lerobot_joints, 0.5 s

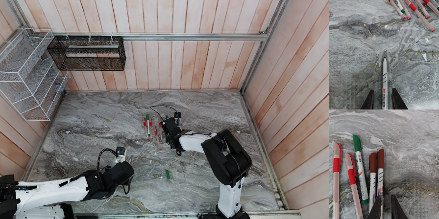R joints 32 107 58 -6 27 30, 403 -137 39, 66 -11 -74, -13 -99 4, 16. L joints -60 73 30 -16 -32 -40, 215 112 60, 68 -11 -72, -18 -98 -2, 26. Camera -129 -61 878, 64 -1 -77, -2 -100 0
{"right_j1.pos": 32.4, "right_j2.pos": 107.5, "right_j3.pos": 58.1, "right_j4.pos": -6.2, "right_j5.pos": 27.1, "right_j6.pos": 29.9, "right_grip.pos": 16, "left_j1.pos": -60.0, "left_j2.pos": 72.8, "left_j3.pos": 29.5, "left_j4.pos": -15.6, "left_j5.pos": -32.4, "left_j6.pos": -40.2, "left_grip.pos": 27}

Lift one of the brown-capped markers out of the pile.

{"right_j1.pos": 31.8, "right_j2.pos": 109.9, "right_j3.pos": 58.0, "right_j4.pos": -1.3, "right_j5.pos": 26.3, "right_j6.pos": 29.1, "right_grip.pos": 16, "left_j1.pos": -60.0, "left_j2.pos": 72.8, "left_j3.pos": 29.5, "left_j4.pos": -15.6, "left_j5.pos": -32.4, "left_j6.pos": -40.2, "left_grip.pos": 27}
